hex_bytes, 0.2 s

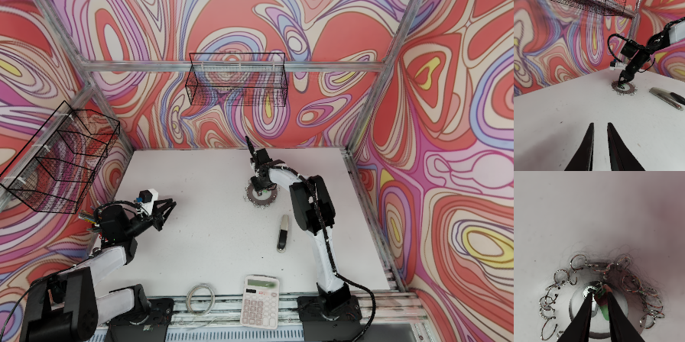R 17 847 608, -17 92 36, 91 0 42, 19. L -308 709 430, 63 17 76, 77 -3 -63, 17. Camera 873, 0 77 63, 100 0 0

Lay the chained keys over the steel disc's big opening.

8167FC66A80D7FF8059BF800800800800800800CED
